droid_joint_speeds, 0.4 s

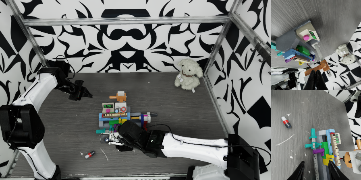R joints 66 76 48 -13 11 -34, 183 35 169, 47 60 -64, 84 -9 53, 42. L joints -1 107 95 -63 37 -73, 394 188 189, 16 -62 -77, 88 -27 39, 0. Camera -130 -47 861, 64 -1 -77, -1 -100 0

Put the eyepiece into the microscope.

[-0.03, 0.49, 0.39, -0.29, -0.44, -0.25, 0.53, -0.23, 0.23, 0.02, 0.18, -0.02, -0.72, 1.00]
